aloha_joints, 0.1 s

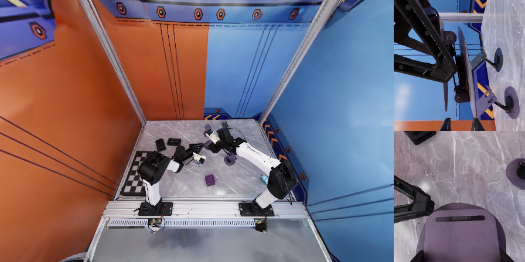R joints 33 95 74 -30 -6 -9, 365 -47 163, 48 44 -76, 70 -71 3, 59. L joints -28 109 37 69 25 91, 373 22 145, 59 -81 -2, -2 1 -100, 18. Camera -114 55 885, 64 0 -76, 0 -100 0
[-0.489, 1.897, 0.654, 1.211, 0.441, 1.585, 0.19, 0.568, 1.654, 1.295, -0.522, -0.101, -0.162, 0.63]

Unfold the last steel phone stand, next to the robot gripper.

[-0.493, 1.900, 0.662, 1.206, 0.467, 1.585, 0.19, 0.571, 1.654, 1.295, -0.510, -0.148, -0.166, 0.45]
